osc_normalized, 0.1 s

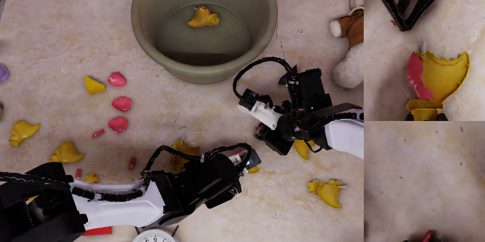R 320 -145 16, 25 42 -87, 86 -51 -1, 24. L 228 -58 31, 51 -45 -73, -82 -50 -27, 22. Camera -7 -1 850, 39 4 -92, 2 -100 -4

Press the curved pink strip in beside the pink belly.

[0.000, 0.000, 0.000, 0.000, 0.000, 0.000, 0.46, 0.000, 0.000, 0.000, 0.000, 0.000, 0.000, 0.66]
